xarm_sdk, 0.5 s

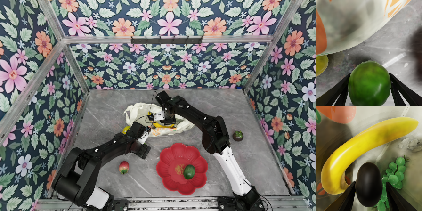R 469 6 39, 34 5 -94, 93 16 34, 63. L 274 157 35, 29 -20 -94, -55 -83 0, 79. Camera -115 69 882, 63 -1 -78, -2 -100 0
right.set_servo_cartesian([468.8, 5.9, 38.9, 160.2, 0.5, 99.4])
right.set_gripper_position(559)
left.set_servo_cartesian([273.8, 157.0, 35.2, 180.0, -20.7, -33.5])
left.set_gripper_position(704)

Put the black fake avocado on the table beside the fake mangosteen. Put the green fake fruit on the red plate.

right.set_servo_cartesian([468.5, 4.1, 28.1, 160.7, 1.0, 99.4])
right.set_gripper_position(376)
left.set_servo_cartesian([272.9, 157.4, 34.3, 180.0, -20.6, -33.5])
left.set_gripper_position(552)
